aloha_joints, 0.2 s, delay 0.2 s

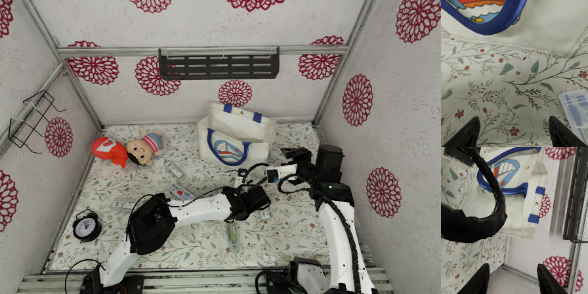R joints -11 59 54 -29 -31 -101, 326 -276 269, 81 37 -46, 46 9 88, 53. L joints -67 131 101 -37 -41 -49, 308 -126 70, 73 -1 -68, -11 -99 -10, 74. Camera -128 -56 892, 63 -1 -77, -2 -100 -1
[-1.163, 2.294, 1.766, -0.638, -0.715, -0.858, 0.80, -0.187, 1.035, 0.937, -0.498, -0.536, -1.764, 0.58]

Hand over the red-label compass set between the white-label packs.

[-1.310, 2.728, 2.455, -0.997, -0.815, -1.077, 0.80, -0.204, 1.065, 1.034, -0.705, -0.658, -1.995, 0.57]
